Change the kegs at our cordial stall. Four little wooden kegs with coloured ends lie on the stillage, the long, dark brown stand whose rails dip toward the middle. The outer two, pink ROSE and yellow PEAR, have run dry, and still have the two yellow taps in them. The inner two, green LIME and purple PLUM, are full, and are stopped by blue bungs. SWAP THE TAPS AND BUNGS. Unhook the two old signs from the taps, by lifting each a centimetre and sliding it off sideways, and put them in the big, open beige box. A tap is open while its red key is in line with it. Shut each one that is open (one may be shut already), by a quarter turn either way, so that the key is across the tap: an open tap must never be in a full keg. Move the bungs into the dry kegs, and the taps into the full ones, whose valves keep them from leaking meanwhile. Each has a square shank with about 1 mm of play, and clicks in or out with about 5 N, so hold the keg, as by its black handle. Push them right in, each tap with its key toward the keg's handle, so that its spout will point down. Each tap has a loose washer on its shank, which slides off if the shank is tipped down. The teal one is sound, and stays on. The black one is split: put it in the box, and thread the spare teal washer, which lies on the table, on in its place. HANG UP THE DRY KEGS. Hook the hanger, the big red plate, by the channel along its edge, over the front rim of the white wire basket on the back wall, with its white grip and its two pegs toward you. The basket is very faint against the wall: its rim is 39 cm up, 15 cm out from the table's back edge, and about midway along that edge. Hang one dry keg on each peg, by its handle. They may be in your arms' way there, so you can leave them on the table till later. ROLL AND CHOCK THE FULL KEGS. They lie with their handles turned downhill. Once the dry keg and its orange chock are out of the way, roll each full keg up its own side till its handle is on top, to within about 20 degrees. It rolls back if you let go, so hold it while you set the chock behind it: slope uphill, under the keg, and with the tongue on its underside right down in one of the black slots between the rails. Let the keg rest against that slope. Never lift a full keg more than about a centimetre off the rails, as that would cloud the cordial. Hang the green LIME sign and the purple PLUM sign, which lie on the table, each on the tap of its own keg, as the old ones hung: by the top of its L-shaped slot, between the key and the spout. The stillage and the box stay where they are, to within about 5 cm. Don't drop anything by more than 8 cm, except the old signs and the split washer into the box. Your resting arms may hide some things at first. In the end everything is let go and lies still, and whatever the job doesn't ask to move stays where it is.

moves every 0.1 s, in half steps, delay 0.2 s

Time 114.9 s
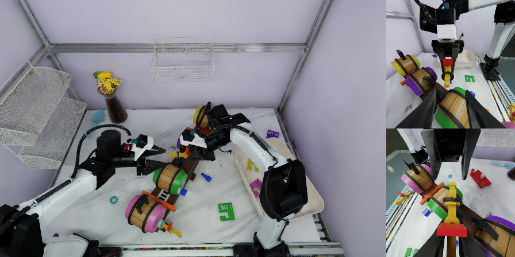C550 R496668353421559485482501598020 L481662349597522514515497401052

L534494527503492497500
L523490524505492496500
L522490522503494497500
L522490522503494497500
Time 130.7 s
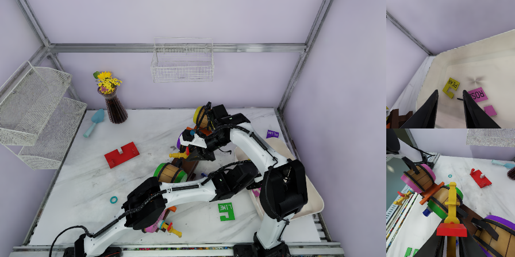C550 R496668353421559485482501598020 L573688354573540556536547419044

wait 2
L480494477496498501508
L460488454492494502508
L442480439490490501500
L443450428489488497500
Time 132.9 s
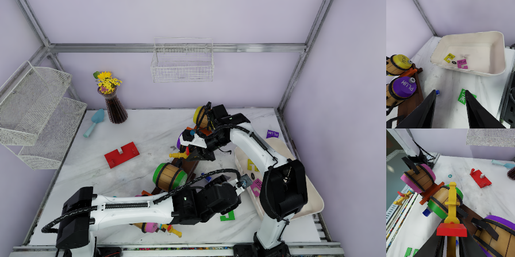C550 R496668353421559485482501598020 L537669326559555560554528421051

L412492481483484514500
L399490480480482517500
L415492484484486516500
L412486487483486514500
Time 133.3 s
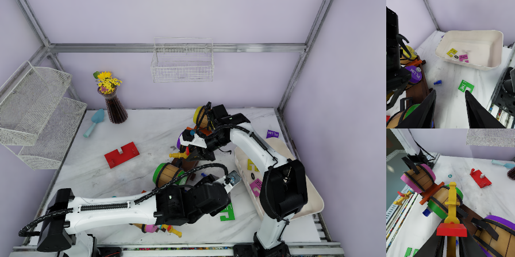C550 R496668353421559485482501598020 L527663323554560559559523422051

L409480492483484514500
L401470494481482513500
L418470495484486509500
L413474499482484510500
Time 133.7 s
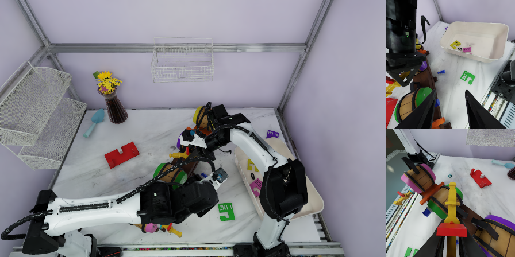C550 R496668353421559485482501598020 L514659321547566558563520425051

L408480501481484513500
L398480502477484514500
L414482501481488513500
L410484502480488511500
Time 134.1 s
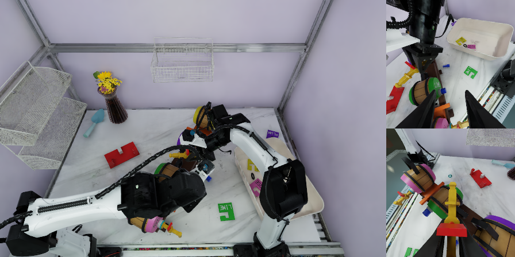C550 R496668353421559485482501598020 L504653323542571557569516429051

L408488503479486513500
L397488506475484514500
L416488500478488511500
L411492500478488511500
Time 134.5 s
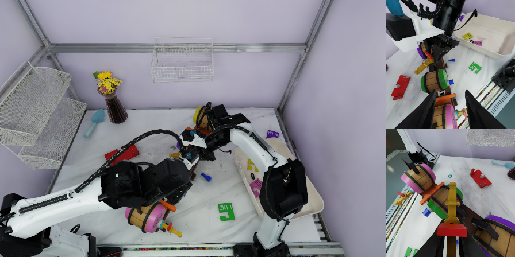C550 R496668353421559485482501598020 L494649325537575555574512433051

L408498501475488513500
L396496509473484513500
L416498500478490511500
L417504496477492512500
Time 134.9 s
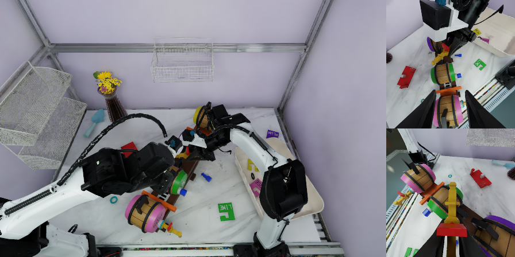C550 R496668353421559485482501598020 L481646330530581551580507441051

L411510498475492513500
L401510507471488514500
L422508498477492512500
L427514496478494509500
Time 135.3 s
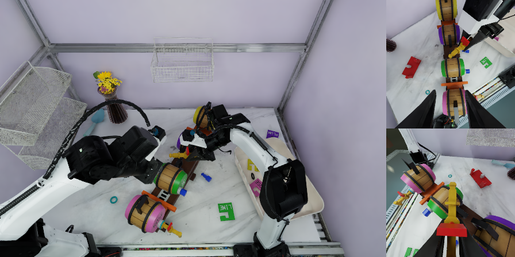C550 R496668353421559485482501598020 L471645334525585547585504447051

L427526503477494507500
L415530515475490506500
L437528502479496507500
L446542488475498508500
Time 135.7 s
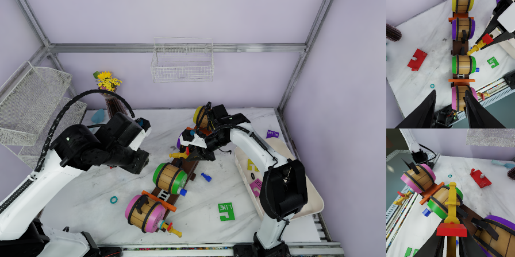C550 R496668353421559485482501598020 L459645339520588543590501456051

L444556483471498509500
L426566486468492511500
L440552484473494509500
L450554474473498509500
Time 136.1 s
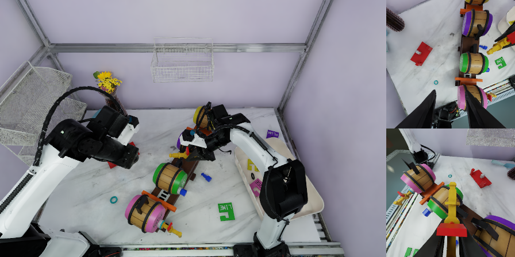C550 R496668353421559485482501598020 L449650343515592537593500462051

L450562468473496507500
L441576467469494508500
L453558473475494506500
L463558476478496503500
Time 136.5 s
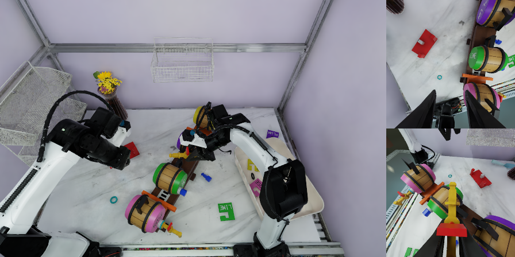C550 R496668353421559485482501598020 L440659343510596528595500468051

L465566478480496502500
L458582476478492503500
L468562479482494502500
L474560479485496501500
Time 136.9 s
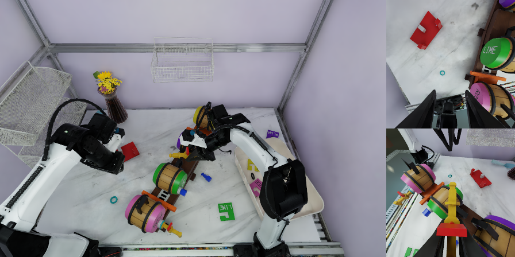C550 R496668353421559485482501598020 L433669342505598519597500474051

L476566478485496501500
L470584472482492502500
L477564474485494501500
L479562475487496500500
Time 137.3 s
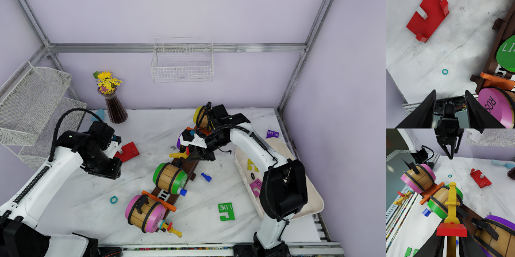C550 R496668353421559485482501598020 L428680341503599513598500479051

L481568475487496500500
L477580468485494499500
L482564470485496499500
L487554473487496500500
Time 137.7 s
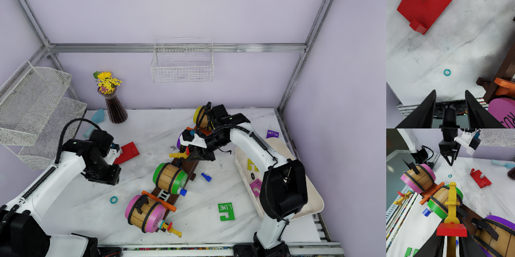C550 R496668353421559485482501598020 L424691339501600509599500484051

L492548475489498499500
L490552470485498501500
L490546470485496499500
L493540471485498499500
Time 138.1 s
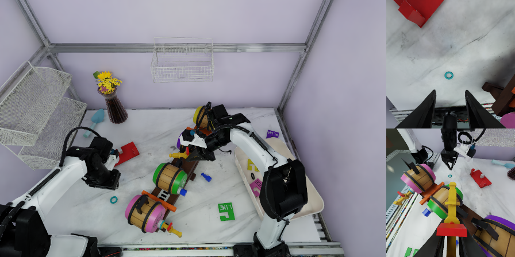C550 R496668353421559485482501598020 L421699338501600507599500487051

L495536472485498499500
L496532470485500501500
L496530468485500501500
L493530466485500499500
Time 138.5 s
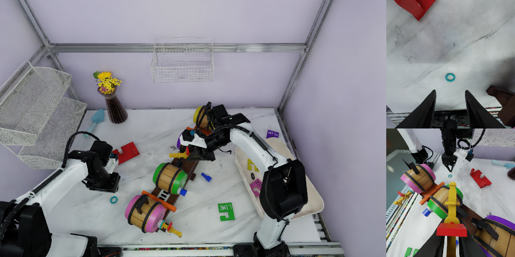C550 R496668353421559485482501598020 L420704338500600506599500489051

L493530466483498499500
L496526468483498499500
L498520467483500499500
L500516466485500499500
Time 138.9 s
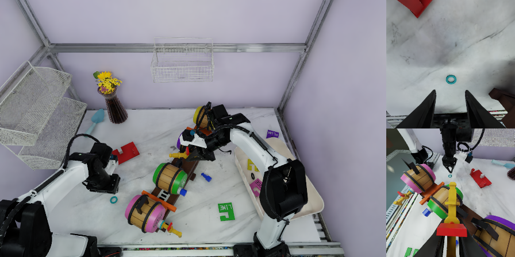C550 R496668353421559485482501598020 L419706337500600506599500490051

L500514466485500499500
L499514465485500499500
L499514465485500499500
L498510469485500501500
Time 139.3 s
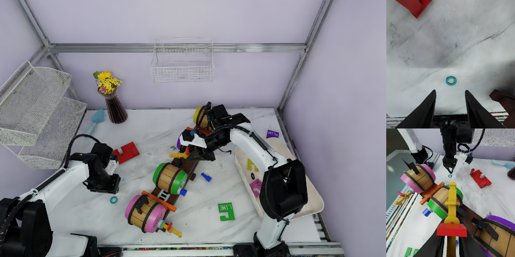C550 R496668353421559485482501598020 L419707338500600506599500490051

L499506477487502500500
L501504483492502501500
L501502489
L501500496
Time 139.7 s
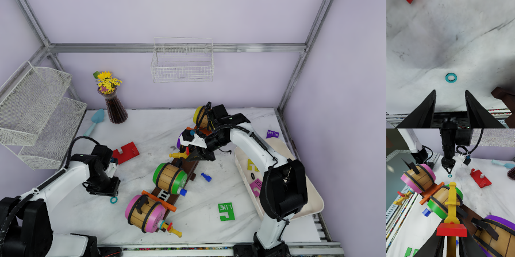C550 R496668353421559485482501598020 L419708334500600501599500490051

hold
hold
hold
hold
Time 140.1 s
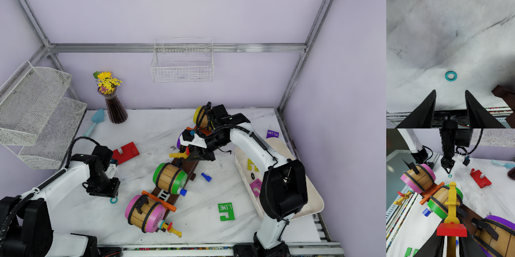C550 R496668353421559485482501598020 L419708333500600499599500490051

L500518500
L499534498
L501534502
L501534510
L502530518508500499500
L501530516508500498500
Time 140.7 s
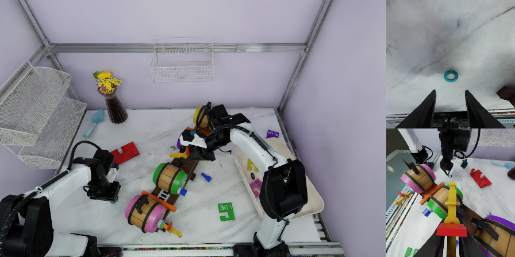C550 R496668353421559485482501598020 L419713331500600497599500489051

L501524516506500498500
L502520518506500500500
L501520516506498500500
L501520515506498500500
